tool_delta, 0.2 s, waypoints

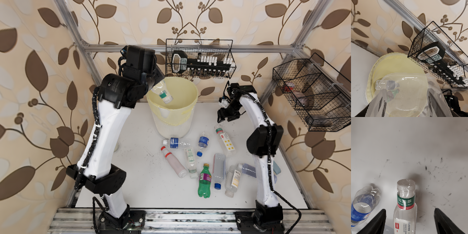R 287 696 541, -17 98 6, 96 15 24, 64. L -94 335 484, 4 43 90, 81 -55 23, 55. Camera 802, 0 77 63, 100 0 0

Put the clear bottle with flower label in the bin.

R493496519501501501500 L496514531499504496473
